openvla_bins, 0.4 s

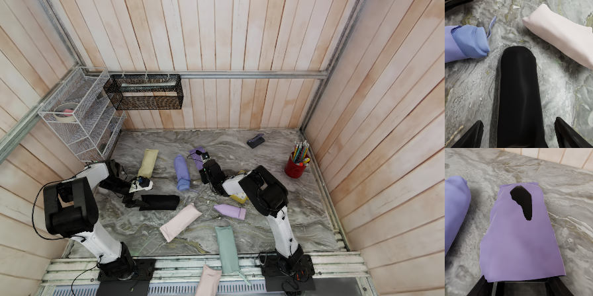R -81 109 1010, -36 -23 90, 90 -35 26, 52. L -331 214 862, 67 47 58, 2 77 -64, 80. Camera 880, 0 -64 -77

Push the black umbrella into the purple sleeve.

128 132 133 128 128 128 29 127 128 128 128 128 128 214
